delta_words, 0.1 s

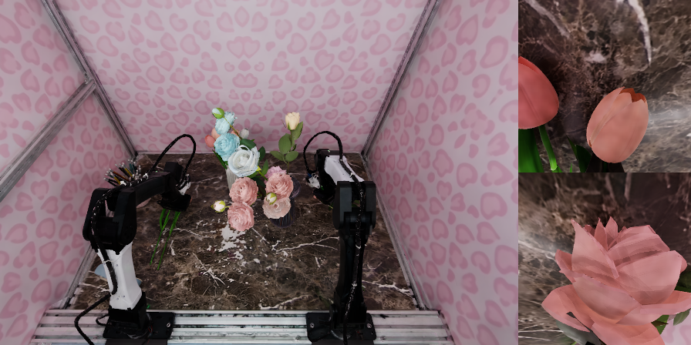R 278 846 551, 25 96 -9, 80 -15 58, 2. L -328 869 541, 0 99 17, 98 4 -22, 3. Camera 885, -1 76 65, 100 1 0

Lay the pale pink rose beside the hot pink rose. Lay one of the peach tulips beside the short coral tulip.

R left 5 down 9 away 3 ccw 1 tipleft 1 close 2 L left 3 down 7 tipaway 1 tipright 1 close 3
